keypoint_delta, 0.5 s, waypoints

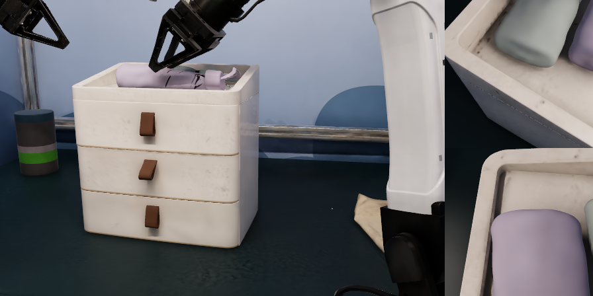R -86 39 700, -69 71 13, 18 0 98, 67. L -266 9 771, 74 65 19, 26 -1 -97, 67. Camera 314, 0 24 97, 100 0 0

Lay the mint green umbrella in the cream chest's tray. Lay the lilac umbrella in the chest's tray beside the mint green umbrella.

R531479497493491501491495493
